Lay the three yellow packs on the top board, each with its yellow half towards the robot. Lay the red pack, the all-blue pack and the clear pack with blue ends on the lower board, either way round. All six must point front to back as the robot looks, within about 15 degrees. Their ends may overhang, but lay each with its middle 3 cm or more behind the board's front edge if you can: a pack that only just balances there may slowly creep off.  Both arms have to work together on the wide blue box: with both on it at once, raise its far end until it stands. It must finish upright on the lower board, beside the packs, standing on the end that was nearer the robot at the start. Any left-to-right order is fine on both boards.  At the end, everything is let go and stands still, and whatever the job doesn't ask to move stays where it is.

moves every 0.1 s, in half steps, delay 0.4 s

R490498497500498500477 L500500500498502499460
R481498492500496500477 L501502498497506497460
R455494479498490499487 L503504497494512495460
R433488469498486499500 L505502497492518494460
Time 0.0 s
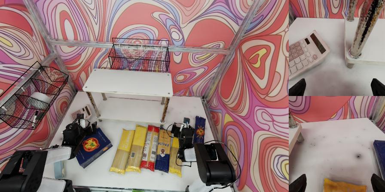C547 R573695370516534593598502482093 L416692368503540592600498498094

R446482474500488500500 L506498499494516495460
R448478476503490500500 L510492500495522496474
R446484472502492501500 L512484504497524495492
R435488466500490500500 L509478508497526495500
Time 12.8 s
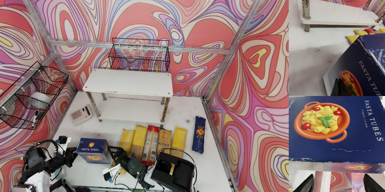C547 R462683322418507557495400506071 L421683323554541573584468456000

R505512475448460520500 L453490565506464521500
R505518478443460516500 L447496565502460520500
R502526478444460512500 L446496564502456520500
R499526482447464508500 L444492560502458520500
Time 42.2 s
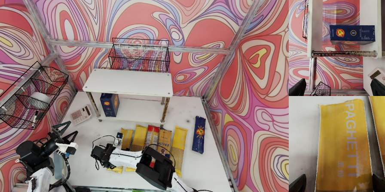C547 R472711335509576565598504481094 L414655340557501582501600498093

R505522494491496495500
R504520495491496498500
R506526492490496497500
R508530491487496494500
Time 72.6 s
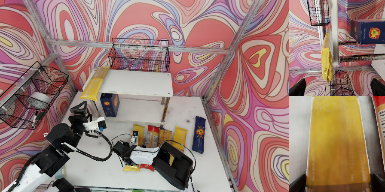C547 R496714340510576565599501484094 L437627350510505599497600495093

R512522476485492496500 L498486499507500495500
R512522476485492496500 L498488499507500495500
R512522476485494496500 L500488500507500495500
R512522476485494496500 L500488500504500495500
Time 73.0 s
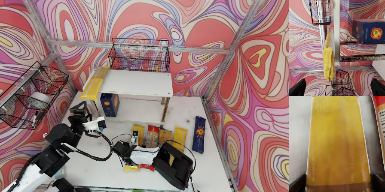C547 R496714340510576565599501484094 L437627350510504599498600496093

R512522476485496496500 L500486500504500495500
R512522476485496496500 L500486500504500495500
R512522476485496496500 L500486500504500495500
R510522478485496496500 L500486500504500495500
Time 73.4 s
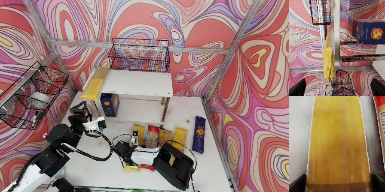C547 R496714339509575565599501486094 L437627350510503599498600497093

R512522476485496496500 L500486500504500495500
R512522476485496496500 L500486500504500495500
R510522478485496496500 L500488500505500497500
R513522477485498496500 L500488500505500497500
R510522478485496496500 L500488500
R510522478485496496500 L500492500
R512522476485496496500 L501494498
R512522476485496496500 L500494500
R510522478485496496500 L500494500
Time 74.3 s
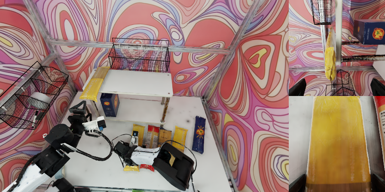C547 R496714339509575565599501486094 L437626350510502600499600498093

R510522478485498496500 L501494498
R512522476485498496500 L500494500
R512522476485496496500 L500494500
R510522478485498496500 L501494498
R512522479485498496500 L501494498
R510522478485498496460 L500494500
R510522478485496496460 L500494500
R510522478485496496460 L500494500
R510522478485496496460 L500494500
R512522479485496496460 L500494500
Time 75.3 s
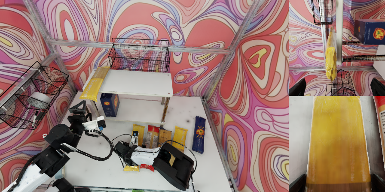C547 R496714339509576565599501486087 L437626350509502600499600498093

R512522479485496496460 L501496498
R510522478485496496490 L500496500
R510522478485496496490
R510522478485496496490
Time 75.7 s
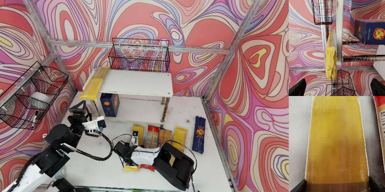C547 R496714339509576565599501486077 L437626350509502600500600498093

R510522478485496496490
R510522478485496496490
R510522478485496496490
R510522478485496496490
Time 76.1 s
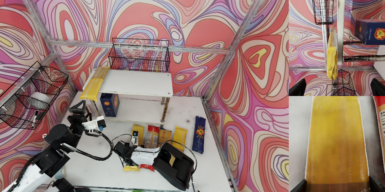C547 R496714339509576565599501486077 L437625350509501600500600499093

R512522479485498496490
R508510481488498498490 L503502497500504500500
R504500485491498498490 L507506495500508500500
R496472492497500503490 L516514490500516500500
R488442498505502507490 L523524485497524500500
R487442500507502508490 L520530488496520502500
R481414508513502513490 L526536487496524502500
R469386516521500519490 L533544485495530503500
R466386519522500520490 L527542489495524503500
R461368523525494523490 L530538485496528502500
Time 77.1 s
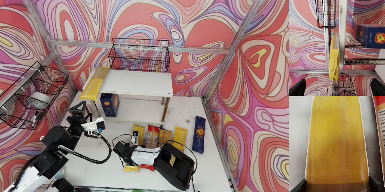C547 R497714338510577564599499487077 L439625348516499599501600501093

R460358521527486524490 L534538484496532502500
R462348515526478521490 L536542481496536502500
R461342510525472520490 L540544479496538502500
R469352506525468517490 L544542477497540500500
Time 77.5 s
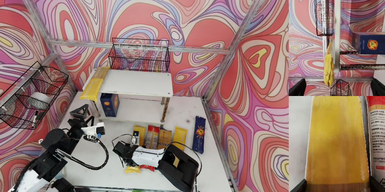C547 R498709336509578562599498488077 L442628346526500597501600500093

R476366504521464515490 L543542476497540500500
R485384509523458513490 L543540473497540500500
R493398512521454512490 L543538473497540500500
R495406519523450513490 L544538471497542500500
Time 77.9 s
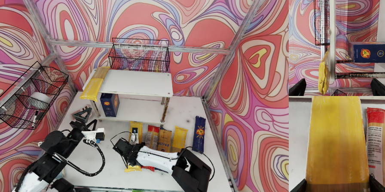C547 R495696335499576565600503499077 L445633344540501592501600499093

R490402528525448517490 L541540471497542500500
R482394529528444523490 L541542471497542500500
R477390528531442525490 L542542470497542500500
R473388527531440525490 L544542468499542502500
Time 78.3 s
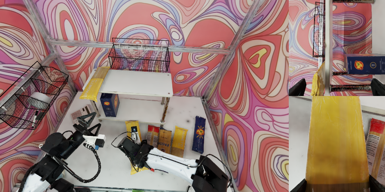C547 R497688332486577562598501521077 L450637341555501583501600498093

R473388527532438524490 L541542469497542500500
R471388526532438524490 L540544470496540502500
R475392521532436524490 L537544471496540502500
R479396516532436521490 L536544468496540502500
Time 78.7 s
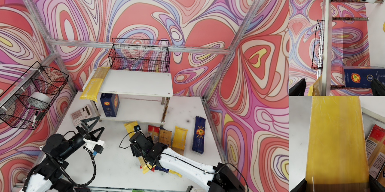C547 R502686332473579556590500544077 L455640337569499572501600500093

R483400512531434520490 L534544468496540502500
R485402509531434520490 L534544468496540502500
R482400506531432520490 L532544467499538502500
R480392509531430522490 L532544464499538502500
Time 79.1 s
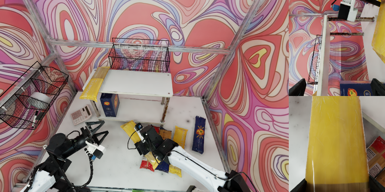C547 R505681333458578547575501566077 L460645334581500558501600499093

R478384511532428524490 L532546464496538502500
R477384512531428525490 L532540464499540502500
R479398506526428521490 L532542464497540503500
R484412497522428520490 L529544461496538502500
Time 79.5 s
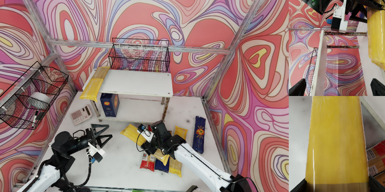C547 R510682331450580533556501583077 L465650332590501543500600498093

R489420491518428519490 L528542459497538503500
R493422489516428521490 L523538465497532503500
R493422487515430523490 L517534470496526502500
R489428486514442524490 L523526478496516502500
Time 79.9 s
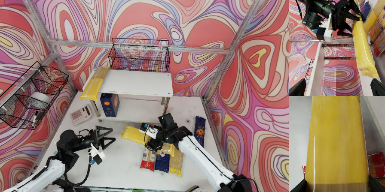C547 R513675332442579520531500595077 L470654329596500528500600498093

R484432482511454524490 L531522484496510502500
R478438482508468525490 L553522492493506502500
R473440489508478525490 L566520504492502504500
R473442496508488525490 L560516515492496504500
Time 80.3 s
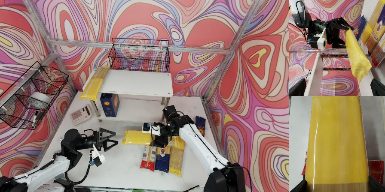C547 R516673332440580502503500600077 L473657326599500514500600499093

R472444500507492526490 L554504523496492502500
R472444503507494526490 L545504524497490503500
R471442505507494526490 L542508521496492502500
R471444505507496526490 L536508519496494502500
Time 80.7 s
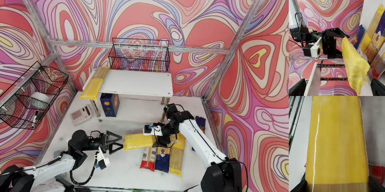C547 R517672329440580494489500599077 L482659322600500506500600498093

R468442505509494528490 L531506515497494503500
R462440503509492528490 L530502511
R462440503509492528490 L527496509
R462442503509494528490 L525498510
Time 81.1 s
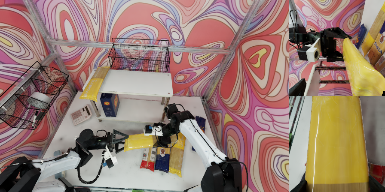C547 R518672329441580494489500599077 L489659324600501508500600498093

R465446502508494525490 L522504510
R466446504508494525490 L522506510
R468448502508494525490 L518506509
R469448503508496525490 L511506509
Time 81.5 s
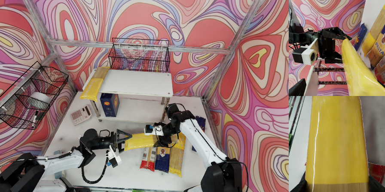C547 R518671330440580494489500599077 L493659325600501509499600498093

R469448503508496525490 L507508508
R469448503508494525490 L505508507
R469448503508496525490 L506508505
R469448503508494525490 L506508505
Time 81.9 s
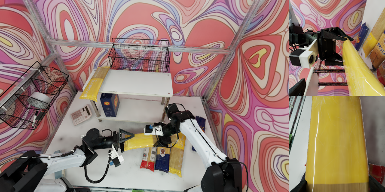C547 R518671329440579494489499599077 L495659325600501509499600498093

R469448503508494525490 L506508505
R468448502507494523490 L506508505
R468448502507496523490 L506508505
R469448503507496523490 L505508504
R469448503507496523490 L503508503
R469448503508496525490 L502508501
R469448503507496523490 L500508500
R469448503507496523490 L500508500
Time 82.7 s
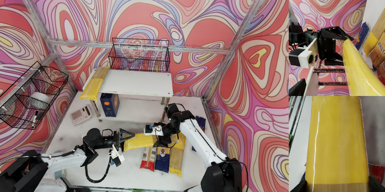C547 R518671330440579494489499599077 L496659326599501510499600498093

R469448503507496523490 L500508500
R469448503507496523490 L500508500
R469448503507496523490 L500508500
R470450502507496523490 L500506500
R474458500504496521490 L500506500
R481470495502496517490 L500504500
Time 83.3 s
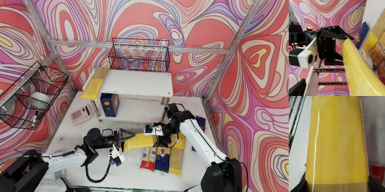C547 R518671330440579494489499599077 L496659326599501510499600498093

R485476496501498514490
R488478496501498511490
R488480496501498511490
R488480496501498511490 L498502499500502500460
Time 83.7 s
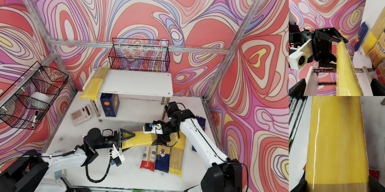C547 R516667331436577495488496599077 L496660326599502510499600498093

R488480496501498511490 L498502499500502500460
R488480496501498511490 L498500499500502500460
R488480496501498511490 L500500500500500500460
R490480497502498510490 L499500502500500500460
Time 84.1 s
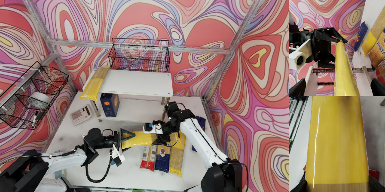C547 R515667331435576495488496599077 L496660326599502510498600497084

R494486498503500505490 L499494502501500498473
R494486498503500505490 L498494499501500498476
R494488498502500507490 L499494502501500498477
R494488498502500507490 L500494500501500498477
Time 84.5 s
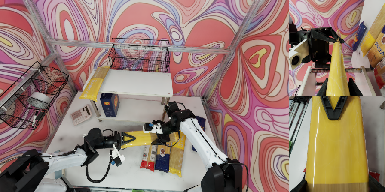C547 R515666330434575494487496599077 L496661326599503510497600496026

R494488498503500505490 L498494499
R494488498503500505490 L498494499
R494488498503500505490 L498494499
R494488498502500507490 L498494499
R494488498502500507490 L498494499
R494488498502500507490 L498494499
R494488498502500507490 L498494499
R494488498502500507490 L500494500
R494490498 L499496502
R500500500500500500519 L497496500
R506514499497500495519
R520522498493506487517
R545546498485512467500 L498482499508500493490
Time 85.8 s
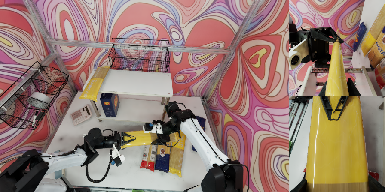C547 R515665330433574495488495599076 L496660326599503510498600497024

R561530501478524467500 L500460497517500485490
R571504501473532470500 L501450498519502482490
R588494499475544474500 L500450500519502482490
R597498491475548480500 L498450499519502482490
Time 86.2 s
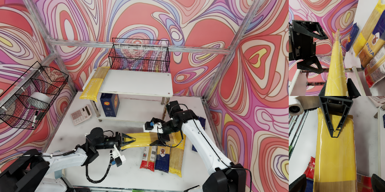C547 R513661330429570497487492599093 L496666327599510510491599489023

R606520480475552483500 L500450497521502484490
R609540480474552484500 L501448496522502482490
R606560480472552487500 L501448496522502482490
R597566486472548487500 L500448497522502482490
